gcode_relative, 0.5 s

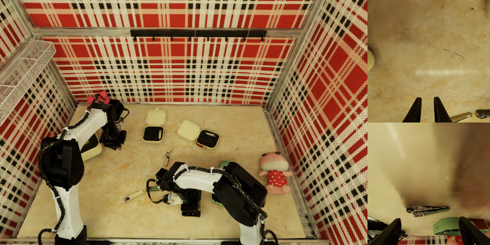R 161 -124 31, -4 -39 -92, 99 -11 0, 75. L 394 236 90, -1 1 -100, -3 -100 -1, 15. Camera -121 -60 883, 64 0 -76, 0 -100 1

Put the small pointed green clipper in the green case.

T1 G91 G1 X-6.3 Y-3.7 Z4.4 A11.7 B-9.1 C-42.4 S35.4
T2 G91 G1 X0.0 Y0.0 Z0.0 A0.0 B0.0 C0.0 S14.0
